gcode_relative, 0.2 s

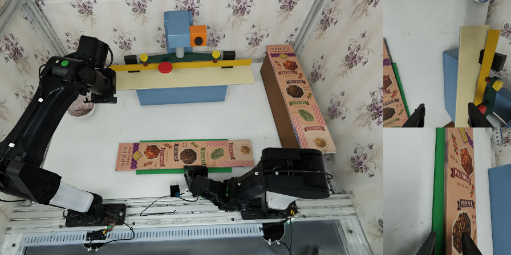R 143 -18 36, 66 54 -52, 62 0 78, 29. L 348 220 275, 51 -1 -86, 86 0 51, 49. Camera -145 -25 840, 52 -2 -86, -4 -100 0

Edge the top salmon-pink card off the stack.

T1 G91 G1 X-1.6 Y-16.4 Z13.8 A-2.1 B0.2 C-3.0 S29.4
T2 G91 G1 X0.0 Y0.0 Z0.0 A0.0 B0.0 C0.0 S49.3
